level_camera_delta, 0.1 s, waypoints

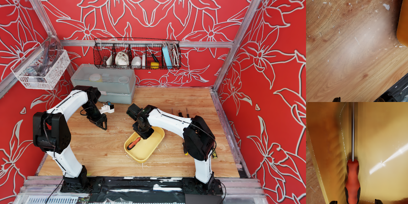R -57 748 406, -16 98 14, 73 21 -65, 36. L -277 715 432, 27 94 -22, 76 -34 -56, 35. Camera 850, 1 75 66, 100 -1 0

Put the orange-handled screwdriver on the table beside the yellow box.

R496507499501501500501 L500500500500499500499
